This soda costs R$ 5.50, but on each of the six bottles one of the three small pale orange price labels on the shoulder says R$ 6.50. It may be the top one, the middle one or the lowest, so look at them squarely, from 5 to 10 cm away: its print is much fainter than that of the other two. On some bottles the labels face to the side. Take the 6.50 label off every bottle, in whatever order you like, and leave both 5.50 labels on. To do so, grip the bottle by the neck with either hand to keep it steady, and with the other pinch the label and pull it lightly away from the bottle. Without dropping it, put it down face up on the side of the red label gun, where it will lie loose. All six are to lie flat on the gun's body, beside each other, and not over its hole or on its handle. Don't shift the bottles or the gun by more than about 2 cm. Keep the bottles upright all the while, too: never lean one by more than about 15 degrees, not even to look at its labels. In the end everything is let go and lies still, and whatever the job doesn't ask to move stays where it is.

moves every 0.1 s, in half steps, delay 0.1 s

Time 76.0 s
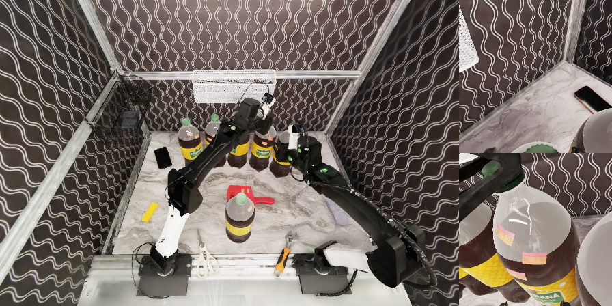C551 R550645380467538587592532521034 L541630405563535569573501432048

L514536508494500505492
L512532508494500505492
L507524504497500503492
L502506501499500502492
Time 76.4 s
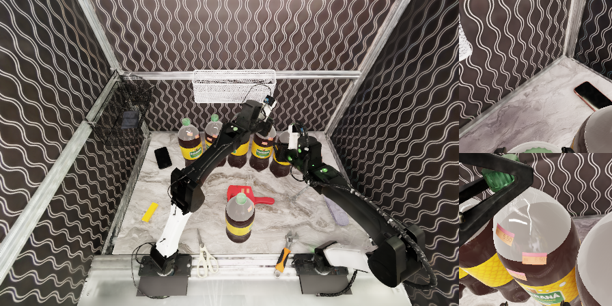C551 R550645380467538587592532521034 L543635406563538568573501432036

L498492499502500499492
L498492499502500499492
L498492499502500499495
L498492499502500499495
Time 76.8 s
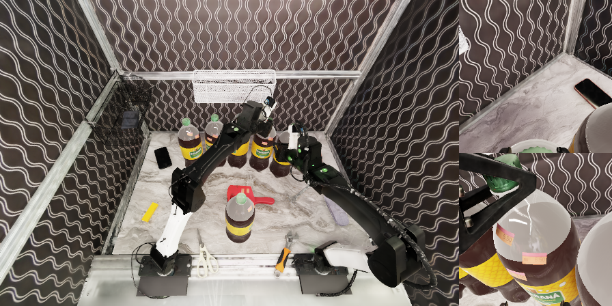C551 R550645380467538587592532521034 L543636406563539568573501432031

L498492499502500499506
L498492499
L498492499
L498494499
L498494499
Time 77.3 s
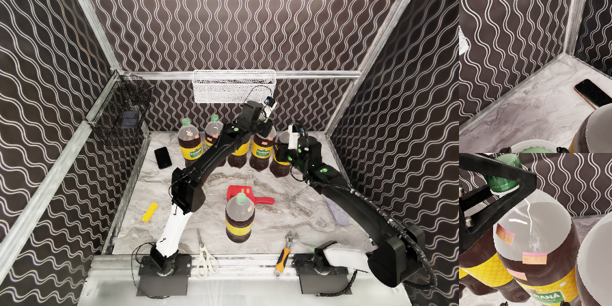C551 R550645380467538587592532521034 L543636406563538568573501432031

L498494499
L498494499
L498494499
R497504512 L498494499
R493508523 L498494499
R485514544501502502500 L498494499
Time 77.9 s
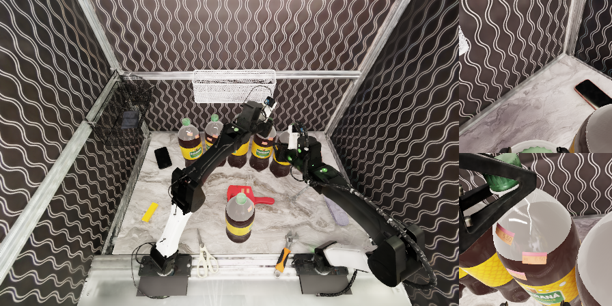C551 R549646381467538586592532521034 L543636406563538568573501432031

R481512559503502505500 L498494499
R483502558505502506500 L498494499
R488494549506502508500 L499494498
R492484535508502507500 L499494498
